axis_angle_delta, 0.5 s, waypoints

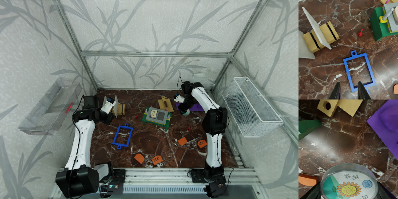R 415 -215 121, -2 0 -100, 69 -73 -2, 77. L 288 294 232, 51 -25 -82, -44 -90 0, 25. Camera -115 62 886, 64 -1 -77, 0 -100 1

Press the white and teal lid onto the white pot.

right position: -2.0 -2.8 11.3; rotation: 0.03 -0.74 0.67 17.1; gripper: 3.7
left position: 0.0 0.0 0.0; gripper: 2.5
